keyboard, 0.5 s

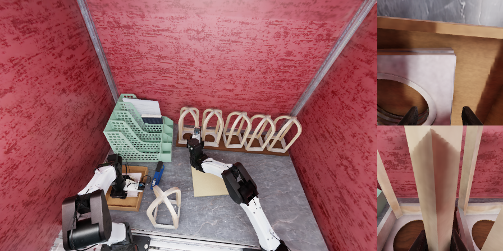R 70 769 650, 7 16 99, 100 2 -7, 21. L -302 833 311, 0 100 0, 3 0 -100, 45. Camera 872, 2 72 69, 100 -3 0

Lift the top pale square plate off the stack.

R> f1 z18 L> x45
